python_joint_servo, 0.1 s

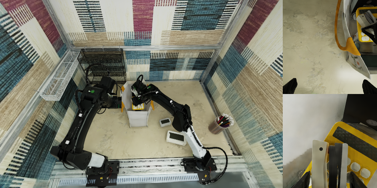R joints 44 138 137 -63 -3 11, 413 86 123, 28 34 -90, 54 -83 -14, 57. L joints -19 82 101 -85 -8 -17, 285 233 287, 41 0 -91, 0 -100 0, 92. Camera -117 61 883, 63 -1 -78, -3 -100 -1
right.servo_j([0.763, 2.407, 2.387, -1.093, -0.044, 0.200])
right.gripper.move(0.057)
left.servo_j([-0.331, 1.429, 1.760, -1.492, -0.136, -0.304])
left.gripper.move(0.092)

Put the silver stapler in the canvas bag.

right.servo_j([0.763, 2.380, 2.380, -1.096, -0.017, 0.215])
right.gripper.move(0.058)
left.gripper.move(0.093)
